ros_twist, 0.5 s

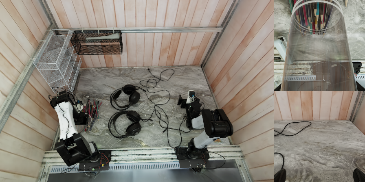R 366 -327 98, 97 -10 -21, -9 -100 3, 94. L 147 380 162, -10 -2 -100, -1 -100 2, 87. Camera -192 46 986, 57 -1 -82, -3 -100 0

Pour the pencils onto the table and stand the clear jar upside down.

right_twist: {linear: {x: 0.000, y: 0.000, z: 0.000}, angular: {x: 0.00, y: 0.00, z: 0.00}}
right_gripper: {position: 0.094}
left_twist: {linear: {x: 0.104, y: -0.013, z: -0.007}, angular: {x: -0.01, y: 0.05, z: 0.01}}
left_gripper: {position: 0.076}
